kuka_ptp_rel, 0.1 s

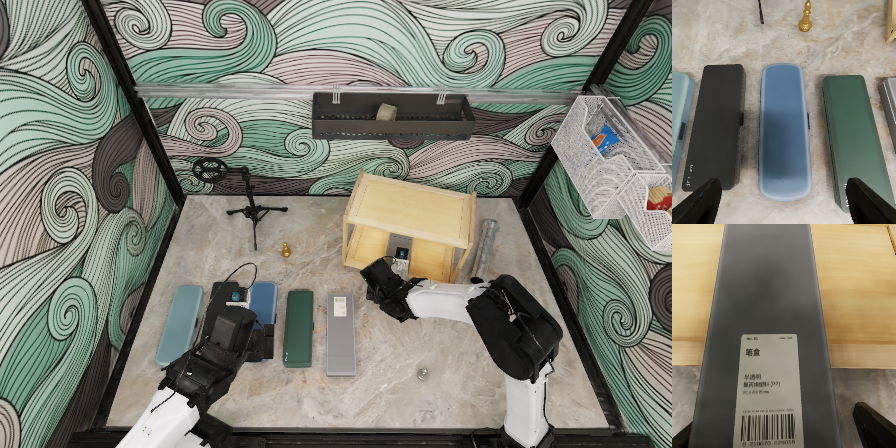R joints 39 115 65 -13 34 44, 389 -104 30, 64 -20 -74, -24 -97 5, 94. L joints -25 39 27 -36 -17 -17, 224 254 127, 70 -1 -71, -2 -100 0, 91. Camera -121 67 899, 64 -1 -76, 0 -100 1

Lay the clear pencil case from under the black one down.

R: PTP_REL {A1 0.09, A2 0.03, A3 -0.02, A4 0.01, A5 0.16, A6 -0.06}
R: GRIP(93.7)
L: GRIP(90.8)
